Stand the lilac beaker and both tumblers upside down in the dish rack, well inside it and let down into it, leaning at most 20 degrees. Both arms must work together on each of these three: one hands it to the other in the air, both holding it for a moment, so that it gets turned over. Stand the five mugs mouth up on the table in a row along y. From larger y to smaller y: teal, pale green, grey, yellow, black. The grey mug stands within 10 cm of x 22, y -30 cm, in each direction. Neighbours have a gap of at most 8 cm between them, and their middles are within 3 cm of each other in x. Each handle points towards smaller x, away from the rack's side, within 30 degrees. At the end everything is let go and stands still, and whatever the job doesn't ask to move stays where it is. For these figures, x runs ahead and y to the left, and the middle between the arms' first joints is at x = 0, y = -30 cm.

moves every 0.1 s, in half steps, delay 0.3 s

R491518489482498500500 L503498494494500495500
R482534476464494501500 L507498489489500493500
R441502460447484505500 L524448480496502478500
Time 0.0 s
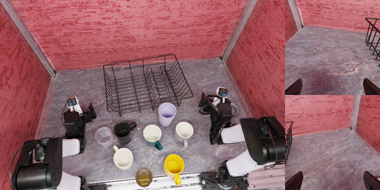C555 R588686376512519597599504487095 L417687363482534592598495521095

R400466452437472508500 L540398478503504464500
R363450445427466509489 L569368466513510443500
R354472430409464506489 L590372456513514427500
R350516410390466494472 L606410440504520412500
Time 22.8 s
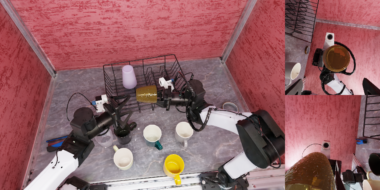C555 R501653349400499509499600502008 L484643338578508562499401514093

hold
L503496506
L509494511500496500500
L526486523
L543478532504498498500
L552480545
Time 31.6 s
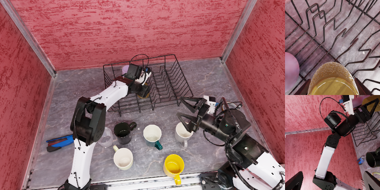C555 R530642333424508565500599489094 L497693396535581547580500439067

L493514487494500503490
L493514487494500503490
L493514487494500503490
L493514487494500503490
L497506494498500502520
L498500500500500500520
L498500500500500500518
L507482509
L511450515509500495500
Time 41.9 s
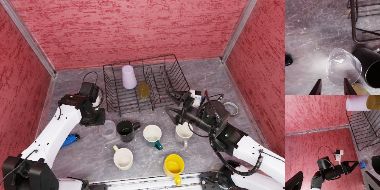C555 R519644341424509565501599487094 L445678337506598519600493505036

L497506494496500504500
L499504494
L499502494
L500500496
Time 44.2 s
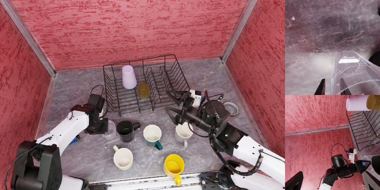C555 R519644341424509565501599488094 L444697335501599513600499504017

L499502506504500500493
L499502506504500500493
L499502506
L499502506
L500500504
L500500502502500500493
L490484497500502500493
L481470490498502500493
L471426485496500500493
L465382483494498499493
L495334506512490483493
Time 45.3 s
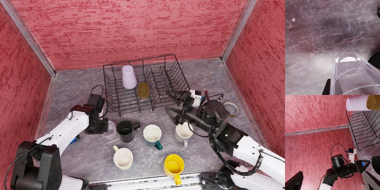C555 R519644341424509565501599488094 L444697335501599513600499503009

L524314518525482470493
L563332518535474445493
L586352520541466426493
L606380522541468407493
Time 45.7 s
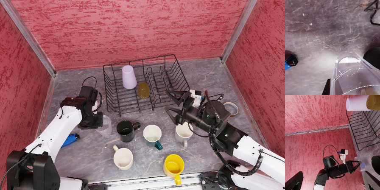C555 R519644341424509565501599488094 L441681337502599517600497506009

L617386535544472398493
L629396542543482387493
L636394545541492383493
L642384547541508379493
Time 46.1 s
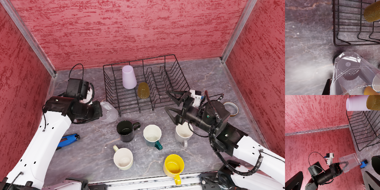C555 R519644341424509565501599488094 L450662339526589538592466518009

L644370548542520377493
L647362544539538379493
L647356534539552381493
L640380529536562397493
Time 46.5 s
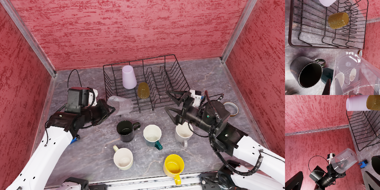C555 R519644341424509565501599488094 L467659343559562551562424520009

L635406521533568409493
L606442510529558430493
L578474499523548450493
L545468486525534466493
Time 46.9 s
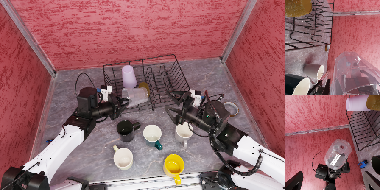C555 R519644341424509565501599488094 L485655351586526545523403512009

L520444480528522479493
L508420483534514483493
L507426485529512487493
L505438486525510490493
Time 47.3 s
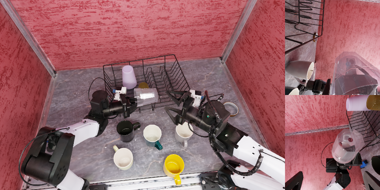C555 R519644341424509565501599488094 L496662354595508530504401513009

L505446488523508492493
L503452490521506494493
L503458494516504496493
L502468498512502497493
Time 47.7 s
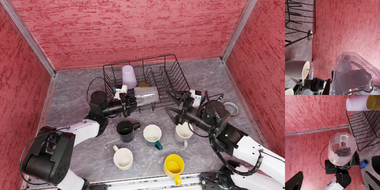C555 R519644341424509565501599488094 L496658353596503527500400508009

L502480502506500499493
L500494504
L500504504
L500506502
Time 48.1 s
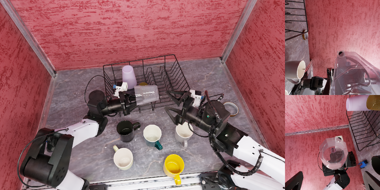C555 R519644341424509565501599488094 L497652352597498524498400499009

L500504502
L500504502
L500506502
L500504502
L500504502
L500504502
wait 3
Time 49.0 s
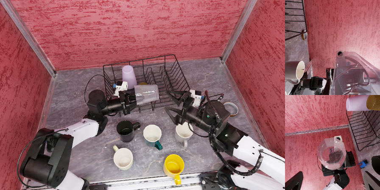C555 R519644341424509565501599488094 L497652352597498524498400500009

R493496505502500502500
R489494511
R472492525
R456486536504502502500
R444486541506500505500
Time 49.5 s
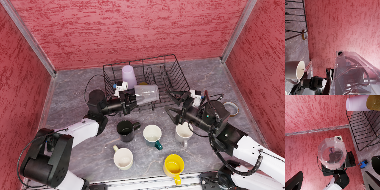C555 R518645342424509565501599487094 L497652352597498524498400500009

R440488543506502505500
R444488541506502505500
R444486539506502505500
R461486527506502505500
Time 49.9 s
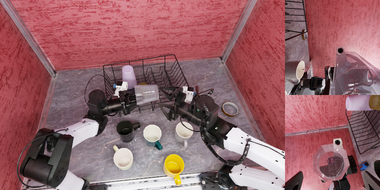C555 R510646348424511564503599486094 L497652352597498524498400500009

R474488516504502504500
R489490505
R494490503
R496492502502502502460
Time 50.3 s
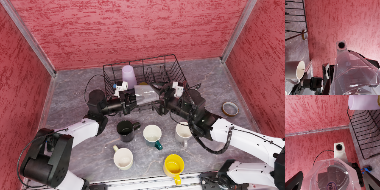C555 R503646353424511564503599487094 L497652352597498524498400500009

R496496502502502502460
R496496500500502502460
R496494500502500502460
R496494500502500502460
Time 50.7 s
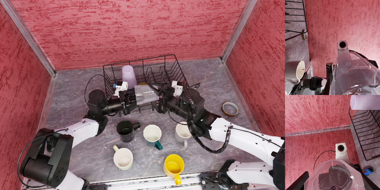C555 R502645353424510564503599488068 L497652352597498524498400499009

R496494500502500502460
R496494500
R498494500
R498494500
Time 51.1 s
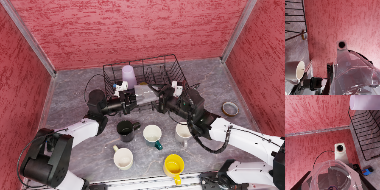C555 R502645353424510564503599488068 L497652352597498524498400499009

R498494500
R498494500
R498494500
R498494500
R498494500
R498494500
R498496500
R500498500 L502500500500500500525
L502498502500500500525
R500500500 L494498497500502500519
R504500500 L486498497
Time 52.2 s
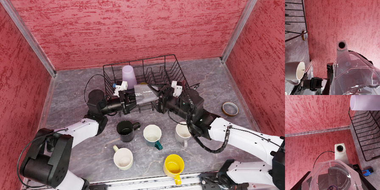C555 R502645354424510565502599488068 L497652352597498525498400499011

R512504501500500496490 L448504495500500502500
R520508502499500494490 L414508494502498504500
R514520517507502471490 L374512512510476517500
R507530531515504449490 L357518525519460530500
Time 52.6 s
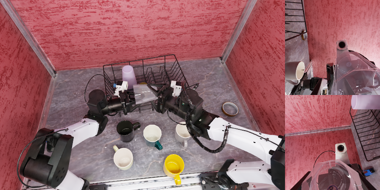C555 R501645354424508564501599489068 L497652352597498525498400499032

R479536550523502424490 L354520537526448549500
R460550561527500408490 L353528547526442561500
R452566566528496394490 L365532552520444566500
R451578556527490388490 L375526551516450566500
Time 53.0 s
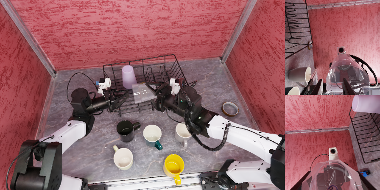C555 R500644356425512565511599494068 L477649356592502540506401489032

R457586554527486384490 L406524535507464551500
R465588553525482382490 L432520522502476538500
R469594551523476382490 L461520506498488524500
R473600548521472381490 L476514502499494514500
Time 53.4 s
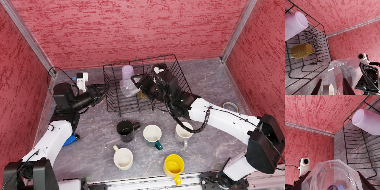C555 R488647368432531567550586512068 L458648364574517565538409482032

R476612546519468385490 L484510499499498508500
R476622546517466387490 L486506497
R482636541513472405490 L488502497
R487644535509476421490 L488502499
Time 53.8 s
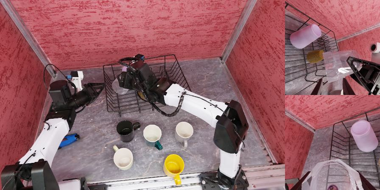C555 R476655379444550566581549531068 L452650366567525570549414484032

R511642515501486442490 L492500497
R524628506498492460490 L496498498
R532598499496498474490 L500496498
R532582499498500484490 L500494498
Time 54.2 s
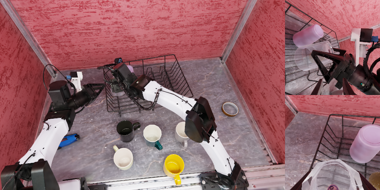C555 R467672388456562565587513547068 L451651366566527571551415485032

R528568501497502488490 L500494498
R526562500495502487490 L502496498
R526552500495502489490 L502496498
R526550500495502489490
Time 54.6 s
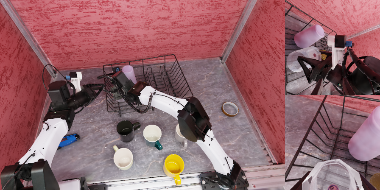C555 R468686388461567563587504550068 L451650366565527571551415485032

R530554497493502487490
R531552495493504485490
R533548495491504485490
R533544495491504485490
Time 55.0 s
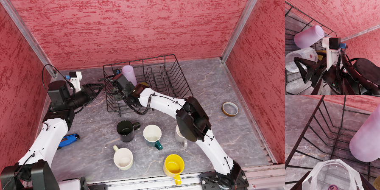C555 R467688388460565564586504550068 L451650366565527571551416485032

R533544495491502485490
R533542495491502485490
R533542495491502485490
R531538495491504487490
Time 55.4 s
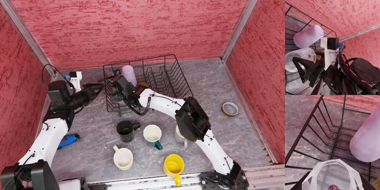C555 R467689388460565564586504550068 L451650366566527571551415485032

R524528496493502489490
R518518498495502493490
R510510499
R510510497
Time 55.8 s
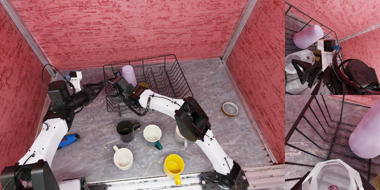C555 R469692387462568563586502550068 L451650366566527571551415484032

R508510497
R508510497
R508510497
R508508497
R508508497
R508508497
R508508497
R508508497
R508508497
R506508497
R506508497
R506508497
R502502498498500498520
R498498502500500502520 L500498500
R498496500500500500518 L500500502
R481474506507498509500
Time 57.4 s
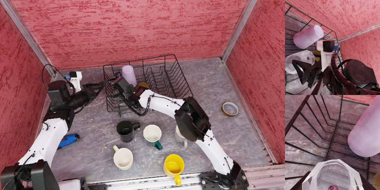C555 R470693387463569563587501550069 L451650366566527571551415484032

R474440504509498511500
R474414500511498513500
R480378494511496513500
R481340492515494515500
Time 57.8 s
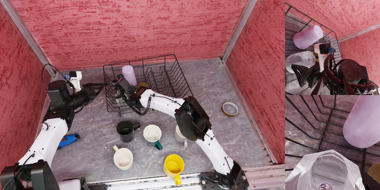C555 R475697386469575559587498549086 L451650366566526571551415484032

R515328471513488511500 L500504500
R549334452510484505500 L500508498496500502500
R589370430500480496496 L520526478483504514500
R612412422493478487500 L540544458469508527500
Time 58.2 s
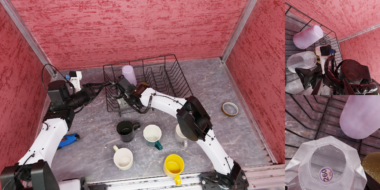C555 R479692382474580555587494550087 L451650366566526571551415484032

R618448417485476485482 L575546431463520551500
R618462415483474484484 L601546411459532569500
R615464412481472488477 L603550403462540581500
R615462412481470492485 L590564402462544589500
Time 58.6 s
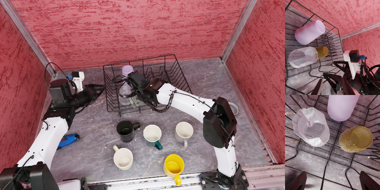C555 R498680370478585547583490555080 L455651364566535566555418489032

R612464414480470496477 L573586406463546595500
R614470414478468498485 L563598411465548599500
R606476420478470502490 L552596412473552600500
R599482425480470504500 L546586418479556596500
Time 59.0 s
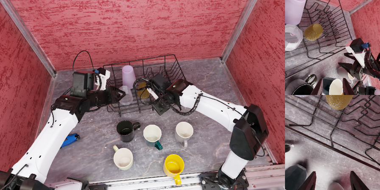C555 R524679355487594530576490564050 L476648352564562546576438479032

R573492445487474507500 L541586427487558591500
R550500462493478509500 L540588435492560588500
R515506485499482510500 L527598448495548572500
R494508501505486511500 L516600461497538558500
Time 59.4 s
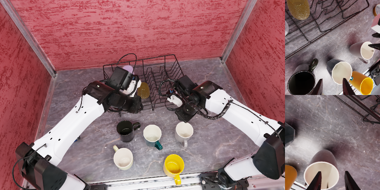C555 R548678341490599514571498570037 L494656342543588522585469458032

R479500514509488511500 L486584475496522542500
R472490521513492511500 L473570483495512532500
R469482529515494513500 L469554487496506526500
R469480529517494514500 L473542489496504520500
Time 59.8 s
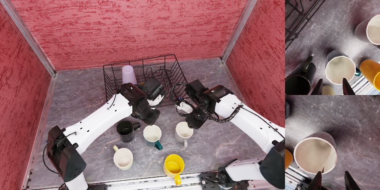C555 R556681334491599505568503574037 L504667335522597513577491437032

R469480529515494513500 L479534490496502518500
R471480529515494513500 L479534490496502518500
R473482526515496511500 L479532488496502518500
R480482522513496509500 L479532488494502518500
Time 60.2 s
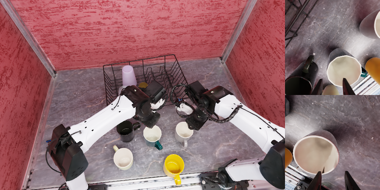C555 R556682334490599504567504574037 L503671334518598513576495435032

R486484517509498507500 L481530488495502514500
R491488511506498503500 L485522491495502512500
R495492506 L489512491497502508500
L496502496
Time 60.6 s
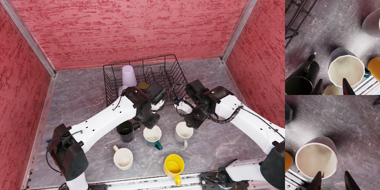C555 R554681336486599509566503575037 L502673334514598513576497435032

hold
hold
hold
hold
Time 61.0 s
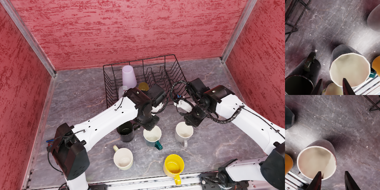C555 R553680338484598511565502576037 L501675333510599511575500434032

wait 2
L504506504
L507514509502502496500
L505538511
L503560510
L501570510
